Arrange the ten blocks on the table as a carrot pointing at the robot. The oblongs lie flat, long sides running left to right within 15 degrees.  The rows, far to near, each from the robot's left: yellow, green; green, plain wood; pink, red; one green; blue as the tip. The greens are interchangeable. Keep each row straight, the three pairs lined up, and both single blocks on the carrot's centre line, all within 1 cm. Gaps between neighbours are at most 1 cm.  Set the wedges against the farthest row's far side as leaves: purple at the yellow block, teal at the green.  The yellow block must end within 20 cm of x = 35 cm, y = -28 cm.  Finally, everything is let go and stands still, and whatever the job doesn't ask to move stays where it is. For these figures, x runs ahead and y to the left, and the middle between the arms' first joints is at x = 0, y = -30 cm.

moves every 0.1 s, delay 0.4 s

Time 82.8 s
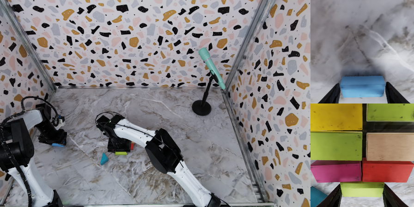C549 R462715351500600501600500502066 L379716363500600498600500495062

R500480500 L499484502
R501460500 L500470502
R507446500 L507460500
R515444499 L515454496
R532456495498500497500 L529459490501499500490
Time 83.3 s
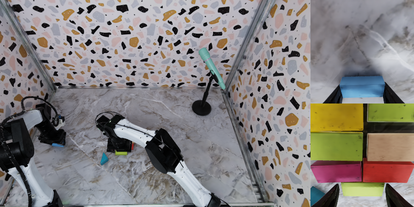C549 R462715351500600501600500502071 L379716363500600498600500495057

R541459496498500497500 L540465488
R537462498 L536476488
R538471498 L537486484499496499490
R539482497 L538494481498495499490
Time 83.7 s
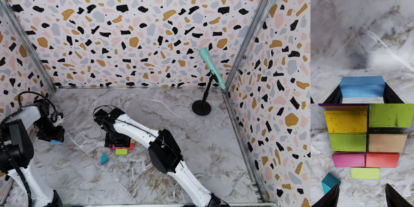C549 R463703352500600501600500502071 L381707364499600499600501494057

R540489497 L540496481498495499490
R539488501502498502500 L544494483500496499490
R538487504504498503500 L543493484501495500490
R537487503504498504500 L540493485501495500490
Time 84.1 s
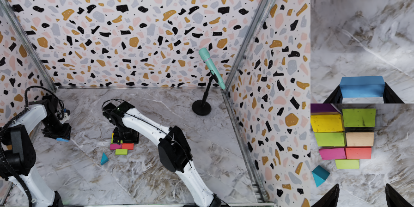C549 R473696353502600500600498500071 L391702363499600500600501493057

R537487504504498504504 L541494486501494499504
R538488504504498503500 L541495486501494499500
R537490503503497503500 L539495485501494499490
R537493502503497502500 L540495485501494499490
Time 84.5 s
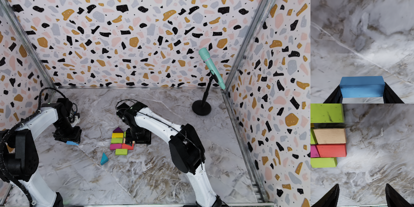C549 R487696352504600497600496500071 L405702358499600498600501493057

R537496501503497502500 L541495485502494499490
R534498501503497502500 L539495485501494499504
R526501501503497502500 L540495485501494499500
R518504502503497502500 L540495486502493499490
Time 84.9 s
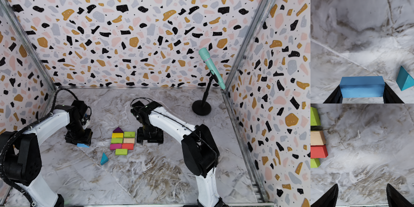C549 R500695353503600498600497499074 L419702356499600497600501494057

R512506501503497502500 L539495487502493499490
R506502500503498502500 L540495488501493499490
R503496501504498502500 L541494491501493498504
R500492501504499502500 L540495493501494498500
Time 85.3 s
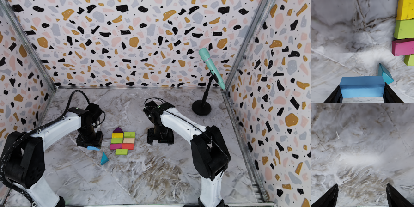C549 R511697354502600498600498499074 L432702352498600497600501495057

R501491500503499502500 L541500491500494499490
R501492498 L540505489499494499490
R502492498 L535506490499494500490
R502493498 L529512493500494499490
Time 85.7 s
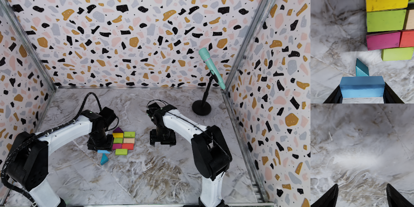C549 R513700354502600498600498501074 L446701348499600499600501497057

R501496499 L523516496501495499490
L515514499501496499490
R501502499 L509517499501497499490
R501502499 L504518500
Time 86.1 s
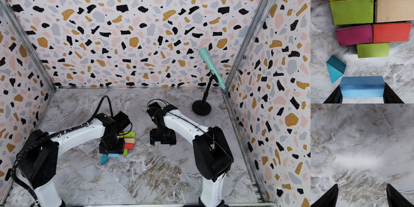C549 R513699354501600500600499502074 L458703344499600498600501499057

R501502499 L501519498
L500519497
L499517497
L500514498
